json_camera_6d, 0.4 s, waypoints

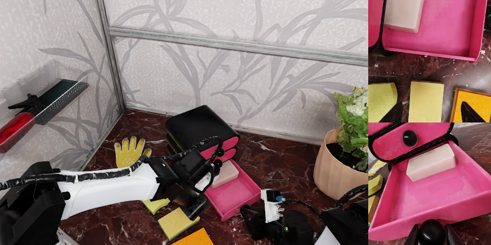R 201 281 777, -50 -28 82, 85 2 52, 31. L 30 232 723, 30 46 84, 62 57 -54, 65. Camera 760, 0 -75 -66
{"right": {"position": [0.201, 0.281, 0.777], "rotation": [0.160, -0.961, -0.226, 0.854, 0.019, 0.520], "gripper": 0.031}, "left": {"position": [0.030, 0.232, 0.723], "rotation": [0.725, -0.680, 0.108, 0.618, 0.574, -0.537], "gripper": 0.065}}

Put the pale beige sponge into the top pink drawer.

{"right": {"position": [0.201, 0.281, 0.777], "rotation": [0.160, -0.961, -0.226, 0.853, 0.019, 0.521], "gripper": 0.000}, "left": {"position": [0.074, 0.202, 0.755], "rotation": [0.500, -0.865, 0.044, 0.844, 0.476, -0.247], "gripper": 0.047}}
